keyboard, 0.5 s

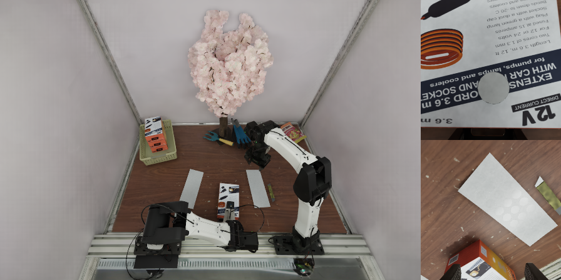R 208 736 441, 2 100 -7, 74 -6 -67, 59. L 63 856 212, 4 81 58, 99 4 -11, 39. Camera 887, -2 77 64, 100 2 0

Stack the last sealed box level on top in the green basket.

L> a1 r14 x3
